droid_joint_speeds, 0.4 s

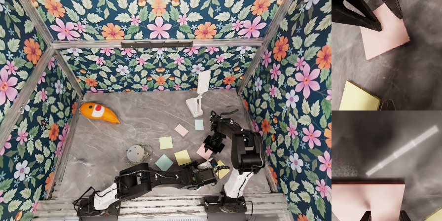R joints 1 106 62 -58 -10 41, 262 -270 23, -21 17 -96, -64 -77 0, 30. L joints -80 131 93 -27 -37 -6, 189 -186 41, 66 -24 -71, -72 -48 -50, 0. Camera -111 -15 988, 57 -1 -82, -2 -100 0

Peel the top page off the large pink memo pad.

[0.00, 0.01, 0.00, -0.01, -0.01, -0.01, 1.00, 0.00, -0.01, -0.01, 0.00, 0.00, 0.00, 1.00]
